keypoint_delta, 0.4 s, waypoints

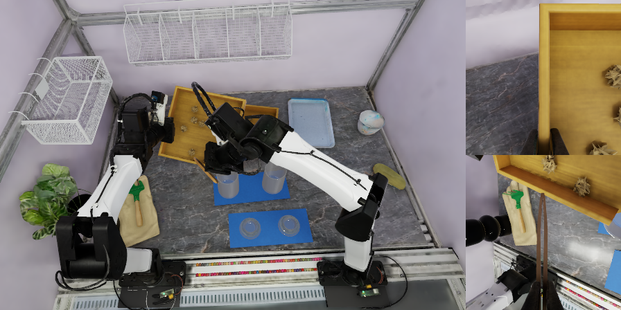R -79 626 353, -57 81 12, 82 56 12, 8. L -224 664 555, 20 48 85, 97 4 -25, 8. Camera 888, -2 85 53, 100 2 0

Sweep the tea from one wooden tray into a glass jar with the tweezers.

R500500500507505502494496500 L494505477496455521513456517
